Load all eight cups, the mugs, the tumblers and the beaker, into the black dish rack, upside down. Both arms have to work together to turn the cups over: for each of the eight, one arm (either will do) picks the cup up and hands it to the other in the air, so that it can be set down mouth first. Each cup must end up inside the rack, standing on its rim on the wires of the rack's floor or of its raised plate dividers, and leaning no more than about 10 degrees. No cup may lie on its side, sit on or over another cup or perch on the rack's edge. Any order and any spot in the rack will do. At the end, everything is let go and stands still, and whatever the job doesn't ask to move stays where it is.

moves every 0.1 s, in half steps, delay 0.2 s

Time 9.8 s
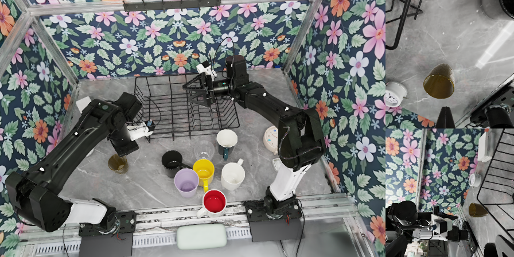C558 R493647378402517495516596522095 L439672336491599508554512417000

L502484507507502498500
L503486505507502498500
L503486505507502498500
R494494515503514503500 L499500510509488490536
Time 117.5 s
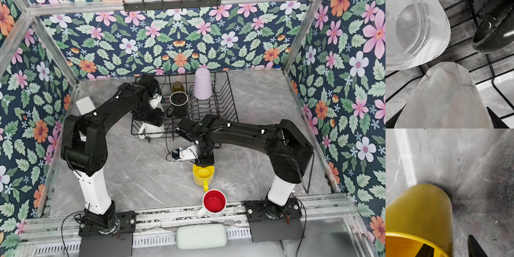C558 R509700335498600502497497600037 L454692380507597522594501466078

R498506501 L493508488
R498504501 L493508488
L493508490
R497496503 L494508490
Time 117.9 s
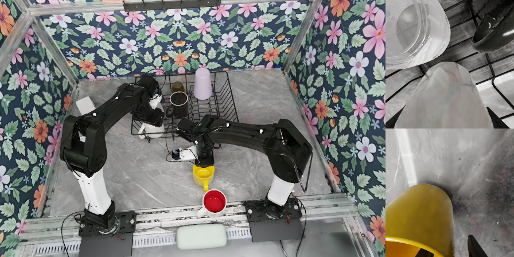C558 R509701335500600502497498600037 L454692380507597523594501466078

R497496503 L494508490493500502490
R498496501 L494508490493500502490
L494508492495500503490
L494508492495500503490
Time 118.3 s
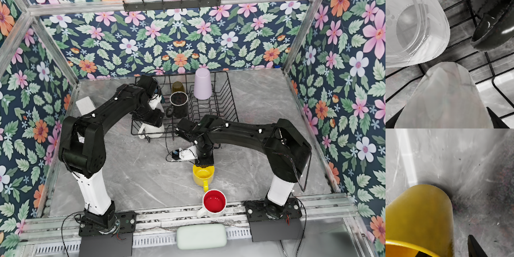C558 R509701335500600502497498600037 L454692379508597524594501465078

L494508490495500503490
R500498500500500500464 L496508493495498503518
R500498500500500500464 L496508493495498503518
R500498500500500500486 L496508493495498503516
R499498498498500501494
